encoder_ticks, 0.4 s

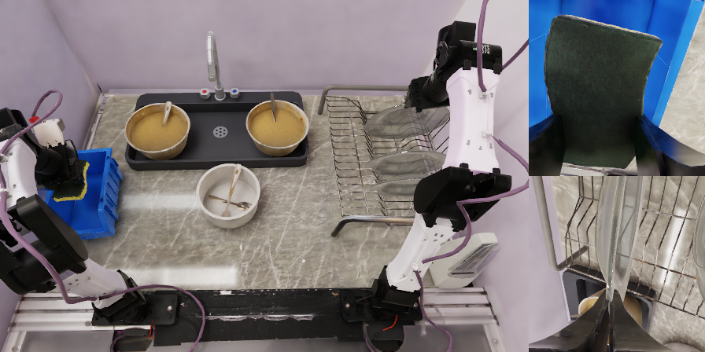R joints -10 114 131 -82 11 78, 436 -389 282, 40 -27 -88, -91 -4 -40, 4. L joints 34 91 78 -56 8 17, 288 480 156, 38 8 -92, 26 -97 2, 53. Camera -121 9 860, 51 -3 -86, -2 -100 2
1930,3344,3538,1113,2176,2931,4,2429,3085,2934,1409,2139,2236,53

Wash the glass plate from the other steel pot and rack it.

1929,3342,3536,1073,2185,2930,0,2429,3085,2934,1409,2139,2236,30
